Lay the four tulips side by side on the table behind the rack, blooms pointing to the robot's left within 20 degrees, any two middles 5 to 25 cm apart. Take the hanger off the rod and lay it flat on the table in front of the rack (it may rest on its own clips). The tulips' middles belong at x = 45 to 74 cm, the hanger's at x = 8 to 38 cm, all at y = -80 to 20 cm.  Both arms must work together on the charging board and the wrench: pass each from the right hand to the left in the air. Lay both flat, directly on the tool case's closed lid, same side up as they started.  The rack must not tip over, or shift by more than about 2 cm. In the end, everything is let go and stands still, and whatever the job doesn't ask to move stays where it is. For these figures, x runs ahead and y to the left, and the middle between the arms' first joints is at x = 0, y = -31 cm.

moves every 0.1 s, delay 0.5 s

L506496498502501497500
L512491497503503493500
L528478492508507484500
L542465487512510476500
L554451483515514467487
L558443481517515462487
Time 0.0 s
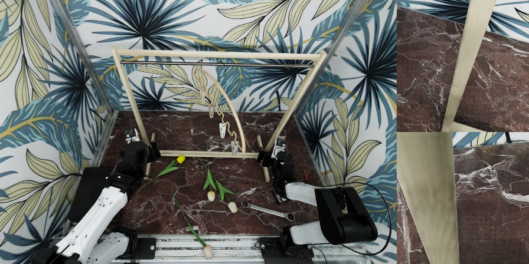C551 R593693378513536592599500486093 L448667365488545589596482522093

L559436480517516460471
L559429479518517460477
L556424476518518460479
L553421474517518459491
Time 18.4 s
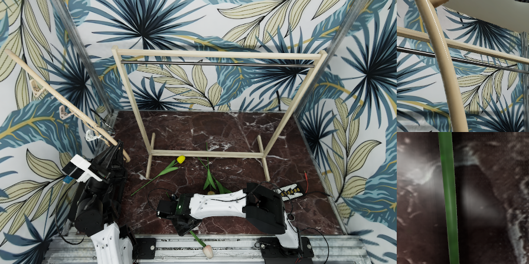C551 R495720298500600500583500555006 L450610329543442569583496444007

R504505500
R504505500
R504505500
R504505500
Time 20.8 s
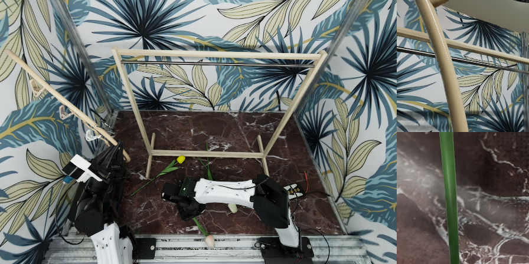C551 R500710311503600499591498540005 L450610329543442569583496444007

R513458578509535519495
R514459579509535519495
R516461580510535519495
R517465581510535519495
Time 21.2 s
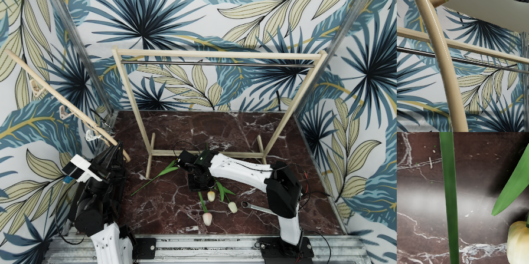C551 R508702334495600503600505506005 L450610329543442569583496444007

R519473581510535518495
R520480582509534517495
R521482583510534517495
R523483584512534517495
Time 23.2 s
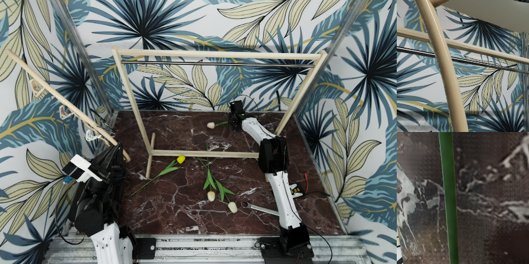C551 R556716442500577564502564423005 L450610329543442569583496444007

R507492509504504499519
R507492509504504499515
R506491508504503500500
R506492506503503500500
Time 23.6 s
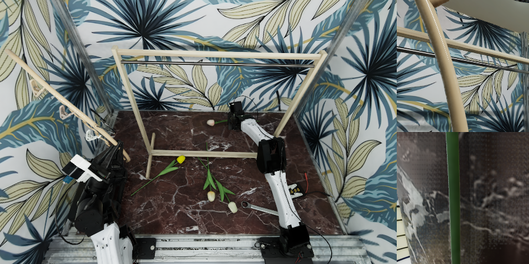C551 R556717446501574567499567426005 L450610329543442569583496444007

R504492505503502500500
R503492505503502501500
R500493504
R498493503
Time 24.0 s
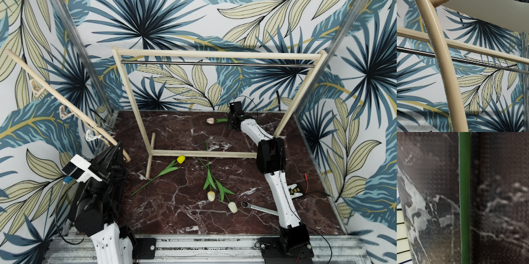C551 R557717446502573568499568427023 L450610329543442569583496444007

R498495502
R498496501
R498496501
R499497500
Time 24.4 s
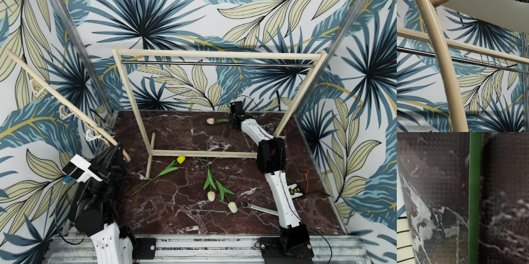C551 R559717447504573568498569427023 L450610329543442569583496444007

R499497500
R499498500
R499498500
R499498500
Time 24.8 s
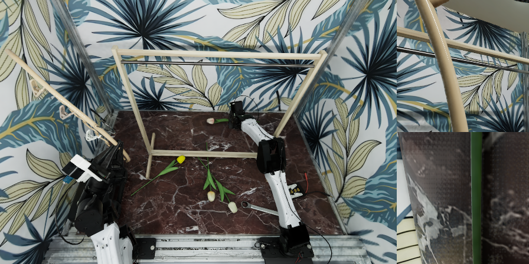C551 R558716448504572570496570428023 L450610329543442569583496444007

R499498500
R499498500
R499498500
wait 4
R499494496499499499500
R498489492
R493480476495493494500
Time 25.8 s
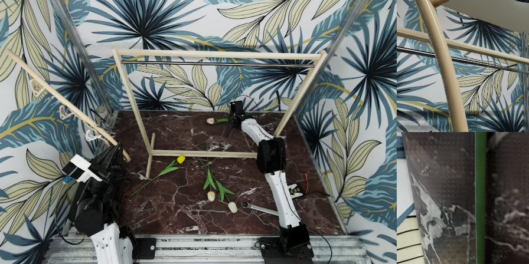C551 R558716448504572570496570429023 L450610329543442569583496444007

R489470460492487490500
R478461442487477483500
R466456430485468479500
R459464421484462477500
R460479414482461476500
R466489412481461476519
R470493412482461477519
R473493411483461478517
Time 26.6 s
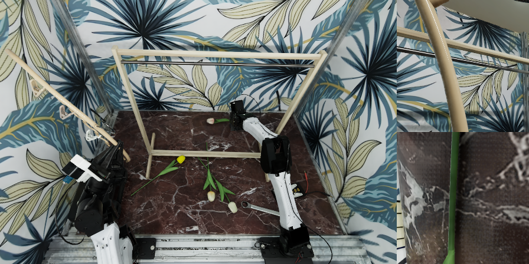C551 R557710437504578563511562422023 L450610329543442569583496444007

R473490410484461479507
R474489411486461480500
R476491410487461480500
R479494409487461480500
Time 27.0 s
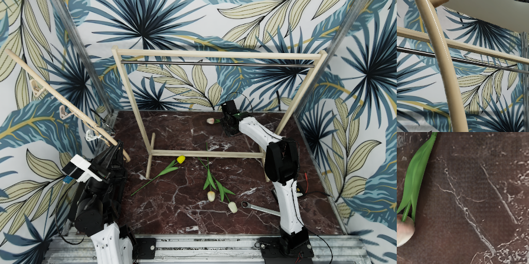C551 R543699413500585552551545427036 L450610329543442569583496444007

R482496410488461481500
R485496416490463482500
R487497420491466484500
R492497439494475487500
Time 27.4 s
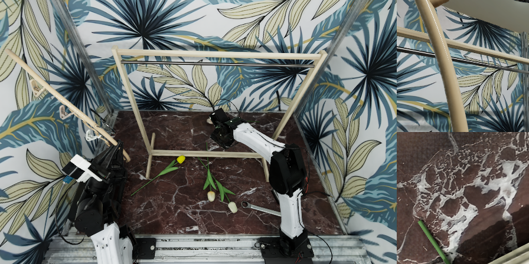C551 R531695388498592540582524448047 L450610329543442569583496444007

R497499456496482491500
R506501475498490493500
R511502486498495494500
R512501491499498495500
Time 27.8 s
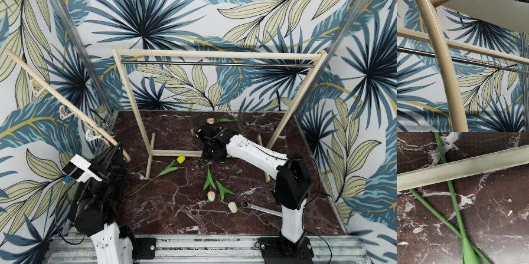C551 R520692362497595531598508483047 L450610329543442569583496444007

R511500493499499496500
R511500494499499496500
R511500494499499496500
R510500495499499497500
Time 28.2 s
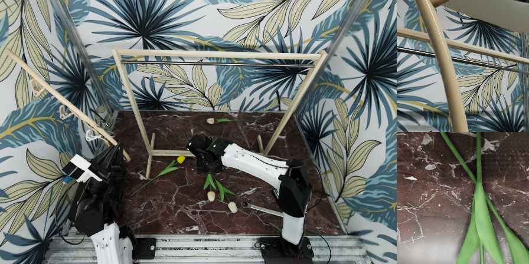C551 R515692350497596527600502502047 L450610329543442569583496444007

R507500496
R504500499
hold
hold
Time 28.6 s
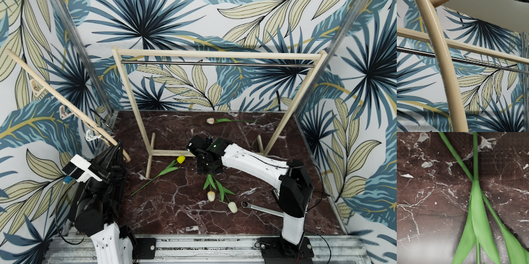C551 R516692349498596527600501502047 L450610329543442569583496444007

hold
R496509507500498502500
R491518515499497503500
R491538528498497504489
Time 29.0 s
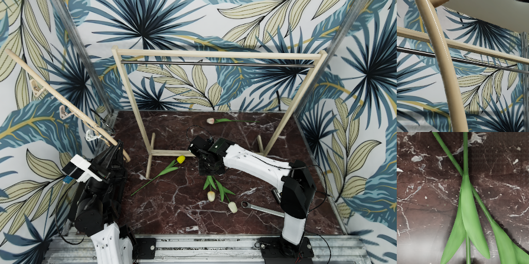C551 R518691348500597526600499503047 L450610329543442569583496444007

R490558539496498504489
R494571534494499502492
R495572523494499501500
R494551510496499501500
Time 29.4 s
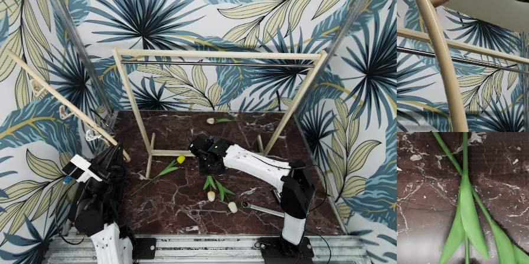C551 R518692348500597526600499504047 L450610329543442569583496444007

R493532505497499502500
R493518503498499503500
R494514500497499502500
R496514499497500501491
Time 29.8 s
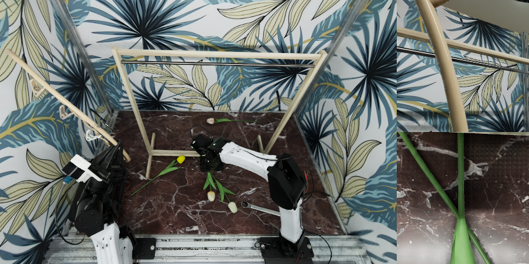C551 R520707358501597523600498504037 L450610329543442569583496444007

R496514499497500501491
R497514499497500501495
R497514499497500501500
R497512499497500501500
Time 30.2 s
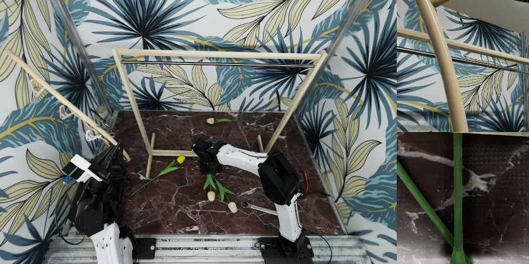C551 R519714359501598522600498505036 L450610329543442569583496444007

R499508499
R499503500499500501472
R500500501500500501472
R500500500500500500486
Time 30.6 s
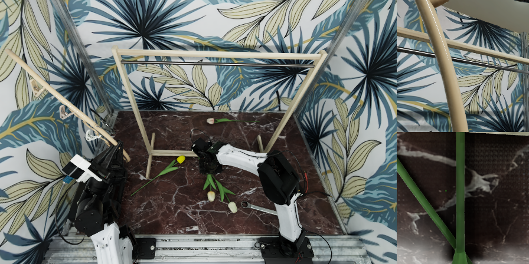C551 R519715359501598522600498505028 L450610329543442569583496444007

R500500500500500500486
R500500500500500500486
hold
hold
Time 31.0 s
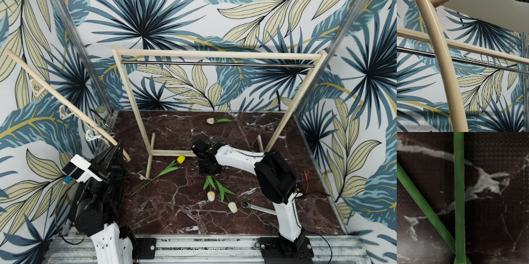C551 R519718359500598519600499505014 L450610329543442569583496444007

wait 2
R500499494499501500490
R500498488499502500490
R500497472497503500490
R501496457496504499490
R501493441493503499490
R500490434491502498490
R502486433490503498490
R503482436490504498490
R505475441492505498490
